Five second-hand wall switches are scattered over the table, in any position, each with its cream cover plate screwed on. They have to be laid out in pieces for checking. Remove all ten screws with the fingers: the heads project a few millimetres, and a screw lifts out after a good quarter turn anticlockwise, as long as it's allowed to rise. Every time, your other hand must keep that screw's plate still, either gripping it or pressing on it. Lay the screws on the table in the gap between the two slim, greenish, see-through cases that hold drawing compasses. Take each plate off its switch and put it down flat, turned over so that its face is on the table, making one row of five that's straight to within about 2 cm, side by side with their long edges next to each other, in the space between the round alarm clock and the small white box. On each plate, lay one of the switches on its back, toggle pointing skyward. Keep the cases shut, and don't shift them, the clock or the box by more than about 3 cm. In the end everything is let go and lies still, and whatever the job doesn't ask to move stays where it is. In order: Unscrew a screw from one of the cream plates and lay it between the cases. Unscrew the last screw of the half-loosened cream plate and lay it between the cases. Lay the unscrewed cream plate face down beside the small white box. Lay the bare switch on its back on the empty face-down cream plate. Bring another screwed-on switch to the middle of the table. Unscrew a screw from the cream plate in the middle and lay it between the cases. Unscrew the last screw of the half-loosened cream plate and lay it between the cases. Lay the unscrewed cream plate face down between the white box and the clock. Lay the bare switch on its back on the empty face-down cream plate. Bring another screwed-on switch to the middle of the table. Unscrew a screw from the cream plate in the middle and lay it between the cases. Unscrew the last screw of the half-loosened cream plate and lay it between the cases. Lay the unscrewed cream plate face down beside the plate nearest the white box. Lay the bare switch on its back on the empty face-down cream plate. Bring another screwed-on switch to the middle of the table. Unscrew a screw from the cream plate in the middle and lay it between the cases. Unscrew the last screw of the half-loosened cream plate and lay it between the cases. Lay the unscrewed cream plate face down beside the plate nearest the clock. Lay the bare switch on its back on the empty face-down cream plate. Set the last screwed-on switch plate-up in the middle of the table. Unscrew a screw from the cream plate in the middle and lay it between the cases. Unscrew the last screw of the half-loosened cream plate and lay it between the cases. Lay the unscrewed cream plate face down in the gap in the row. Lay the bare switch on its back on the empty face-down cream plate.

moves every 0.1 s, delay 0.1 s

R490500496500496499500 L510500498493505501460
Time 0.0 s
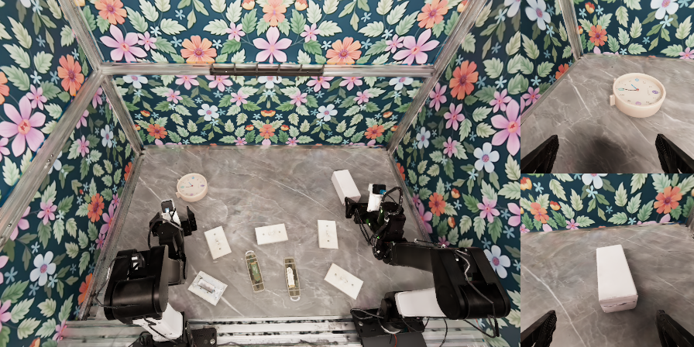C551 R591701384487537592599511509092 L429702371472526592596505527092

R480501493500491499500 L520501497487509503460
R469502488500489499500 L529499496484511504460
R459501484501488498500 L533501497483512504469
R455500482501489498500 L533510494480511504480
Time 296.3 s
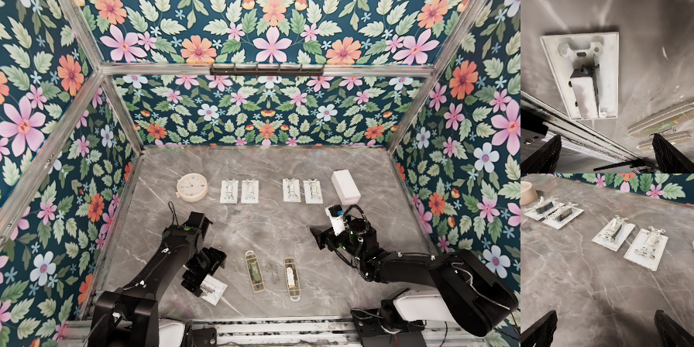C551 R558710365455548575586500552091 L469712315528595488551496586087

L501509485493497498500
L501506485494497498500
L501504485494497498500
L501502484494497498500
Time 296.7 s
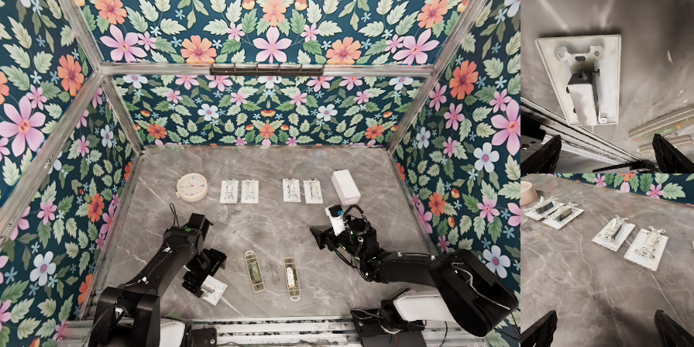C551 R558710365455548575586500552091 L469714315528595488550496586087

L501501484493497498500
L501501484493497498500
L501501483493497498500
L500501485494498499500
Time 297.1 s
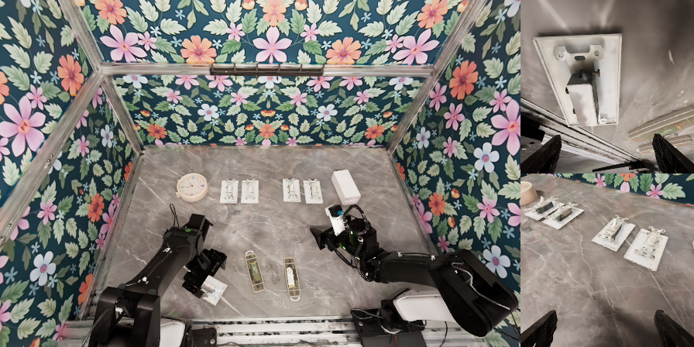C551 R558710365455548575586500552091 L470715314529595487549497587087

L500500488495498499500
L500498493
L500498496
L500499498
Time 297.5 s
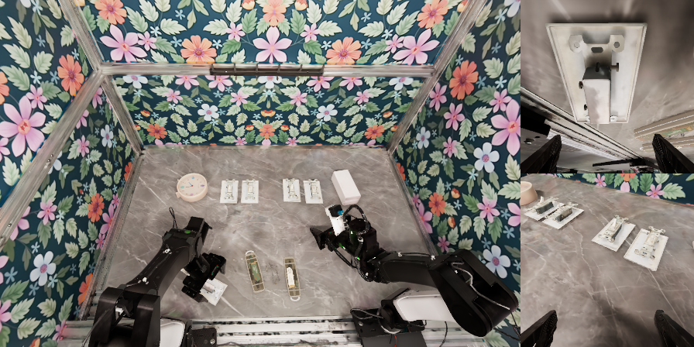C551 R558710365455548575586500552091 L470715311530594483548500588087

hold
hold
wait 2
R494498499494497504500 L498508502
R489495497487495509500 L496516503
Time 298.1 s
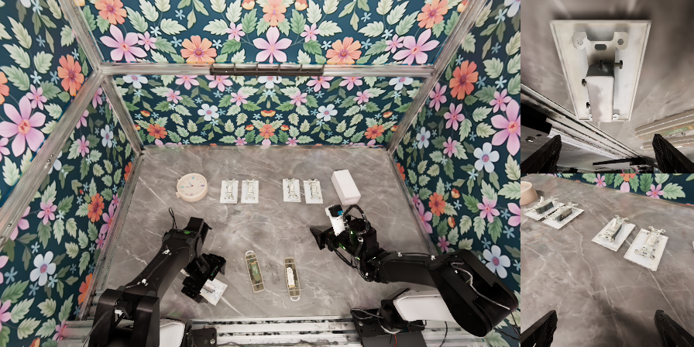C551 R558710364454549575586501552091 L470715311530594483547501588087

R483491496482493514500 L496523504
R480489495479492516500 L498526506502500499500
R478493490476491516500 L499522508504501499500
R478497487474491516500 L500519509505501499500
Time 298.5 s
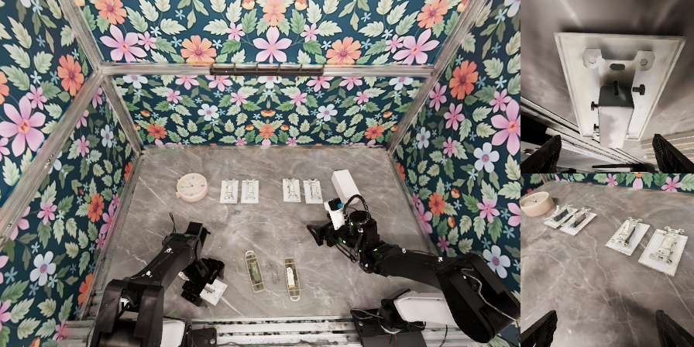C551 R552706364443552564580520556091 L468722309531593480545504589087

R478496486474491517500 L501511507505502499500
R478496487474491517500 L500506504504502499500
R478496487473491517500 L500502504503502499500
R477495488474490517500 L500501505503502500500
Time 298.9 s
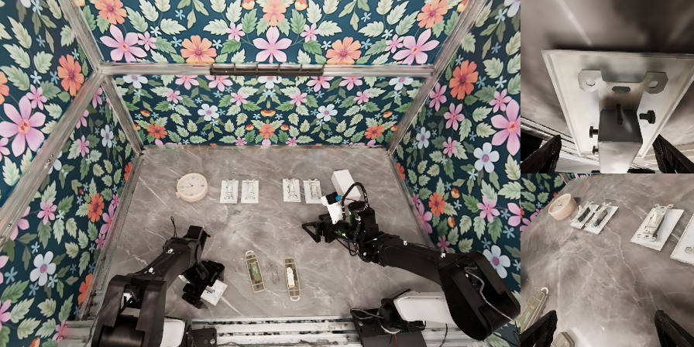C551 R546704362430553547571544555091 L468724309531593481545503589087

R477493488474490517500 L501500505503502500500
R478492488474490517500 L501500505503502500500
R478490488474491517500 L501500505503502500500
R478488489475491517500 L501500505503502500500
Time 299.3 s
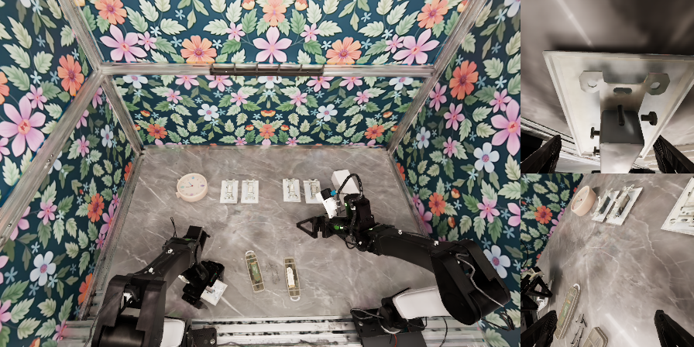C551 R539701360418550529557566548091 L468724309531593482545503589087

R478488489475491518500 L501500505503502500487
R478487490475490518500 L500500504502501500487
R478486491476490518500 L500500503502501500460
R477482493477490519500 L500500502501501500460
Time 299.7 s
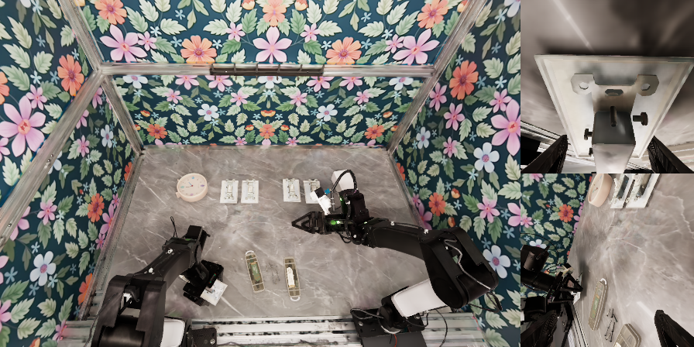C551 R533700357410541512543584533091 L468724310531594483546501589066

R477481493478491519500 L500491502500500500460
R476481493479490519500 L500482502500500500460
R476480493479490519500 L504471505504501496460
R476479494480490519500 L508464506508502492490
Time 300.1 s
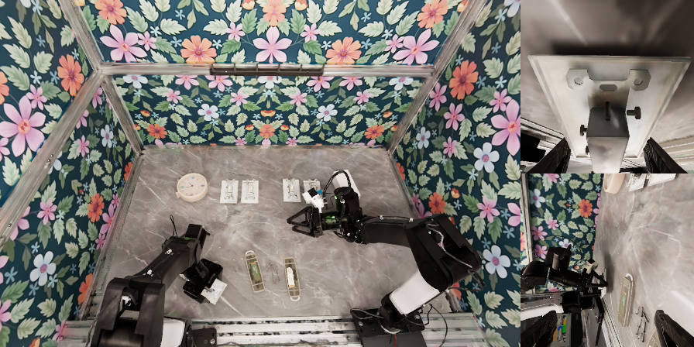C551 R527697355404527498526595514091 L468721312531594486547497588066

R476479495480490519500 L516466506511504487490
R477479495481490520500 L524470508512505484490
R479481495485491517500 L529475512514505481490
R482481496489493515500 L534477516516506480490
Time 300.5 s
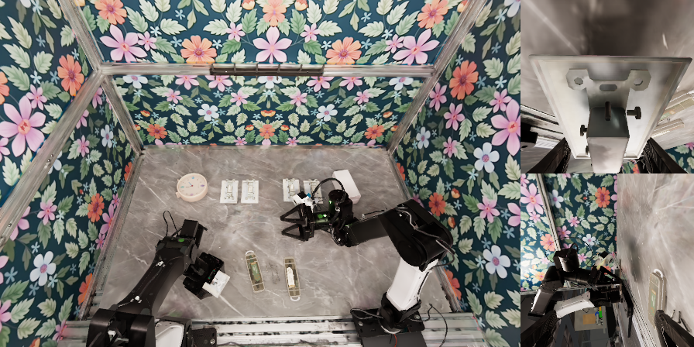C551 R520696353401511488512599495091 L472713314540591497549482585066

R488479498496495511500 L537478521519506479490
R494482500500497507500 L539481521519506478490
R499488501501498504500 L538482522519505478490
R499494501 L539481524520505477490
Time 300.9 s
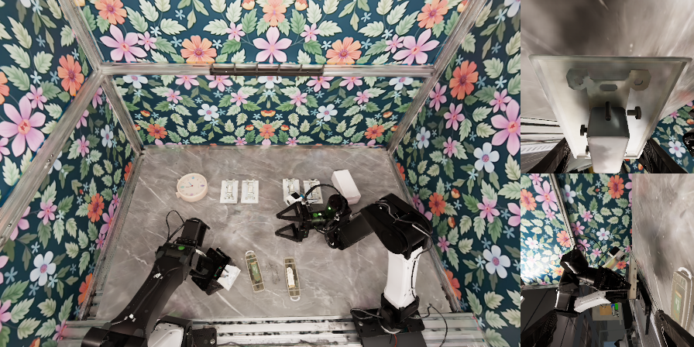C551 R516692353401501484503599488091 L482708318556583509549459577066

R499497501 L540479526521505477490
R499499502 L540476528522505476490
L541474529523506476490
R500502501 L540471530524506475490
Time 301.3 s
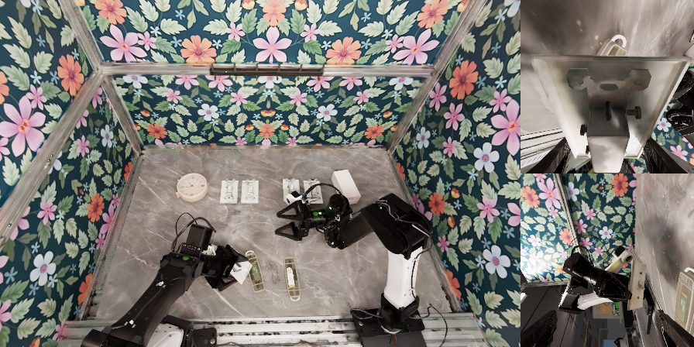C551 R516690353402499483501599490091 L493705324572567519542436564066

R500504501 L540470530524506476490
R500503501 L538470529524506477490
R500502501 L536468527524506478490
L534466526524505478490
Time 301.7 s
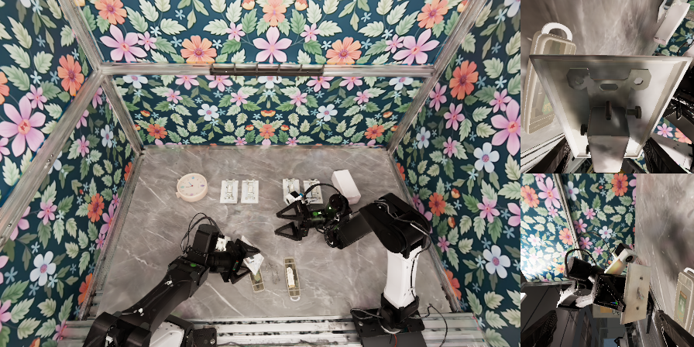C551 R516691353402499482501599489091 L501703329582552524534422552066

L533465524524505478490
L530465521523505479490
L524467517520505482490
L520466514520504483490
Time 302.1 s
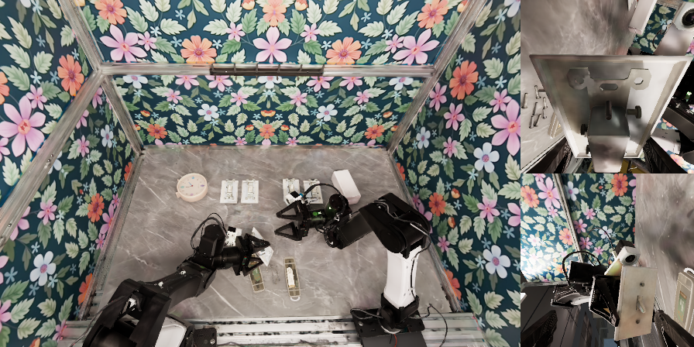C551 R516691353402499482501599489091 L510700335590534528522410538066

L517468511519504485490
L516472508517504486490
L514475506515504488490
L511477504513504490490
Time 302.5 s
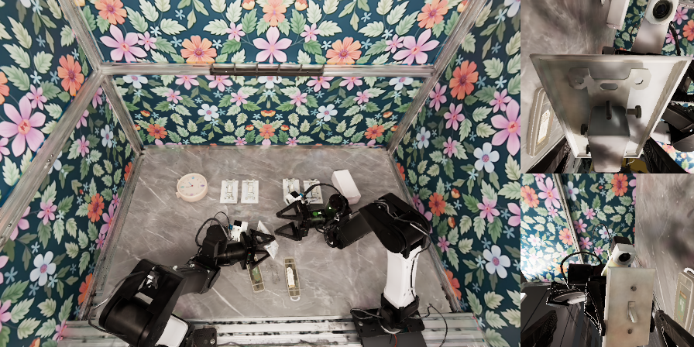C551 R516691353402499482501599489091 L514696338593522530514405528066

L510478503514504489490
L510478504516505487490
L511480503516505486490
L508479501515504488490
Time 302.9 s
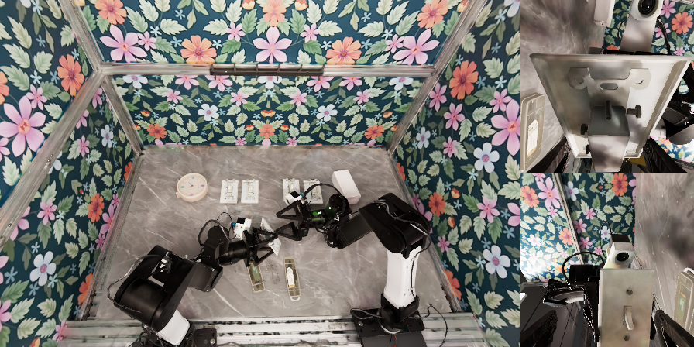C551 R516691353402499482501599489091 L516697340595515529508403522066

L506474499514504490490
L504474498512503492490
L503480498509503494490
L503484498507502495490
